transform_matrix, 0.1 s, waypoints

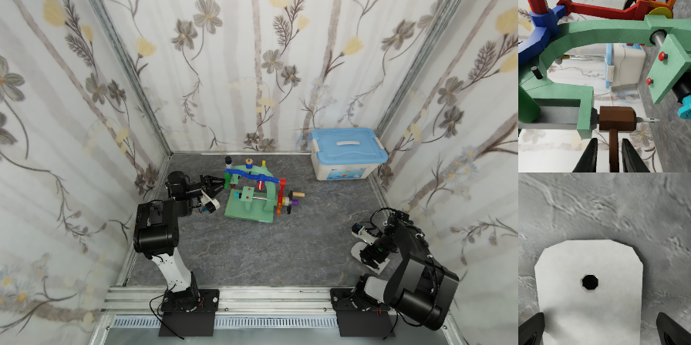R 155 -391 35, 5 0 -100, 64 -77 3, 95. L 391 203 192, 31 -95 -3, -3 2 -100, 22. Camera -126 60 897, 63 0 -78, 0 -100 0
right matrix: 0.766 0.640 0.048 0.155 0.641 -0.767 0.004 -0.391 0.039 0.027 -0.999 0.035; gripper: 0.095
left matrix: -0.952 -0.030 0.305 0.391 -0.306 0.019 -0.952 0.203 0.023 -0.999 -0.028 0.192; gripper: 0.022

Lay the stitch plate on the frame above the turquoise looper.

right matrix: 0.757 0.652 0.031 0.148 0.652 -0.758 0.012 -0.387 0.032 0.011 -0.999 0.027
left matrix: -0.949 -0.030 0.313 0.391 -0.313 0.017 -0.950 0.203 0.023 -0.999 -0.026 0.192
